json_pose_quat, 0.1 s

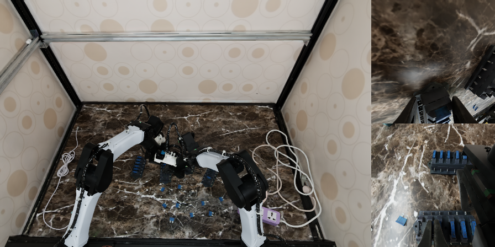R 325 13 54, -2 75 -66, 100 -5 -8, 4. L 385 19 29, -15 -40 -91, -2 -91 41, 45. Camera -100 -74 929, 62 -1 -79, -2 -100 -1
{"right": {"position": [0.325, 0.013, 0.054], "rotation": [0.308, -0.674, -0.615, -0.270], "gripper": 0.004}, "left": {"position": [0.385, 0.019, 0.029], "rotation": [0.206, 0.976, -0.025, -0.070], "gripper": 0.045}}

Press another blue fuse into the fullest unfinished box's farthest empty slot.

{"right": {"position": [0.331, 0.017, 0.080], "rotation": [0.296, -0.649, -0.622, -0.323], "gripper": 0.000}, "left": {"position": [0.392, 0.024, 0.027], "rotation": [0.197, 0.978, -0.020, -0.057], "gripper": 0.038}}
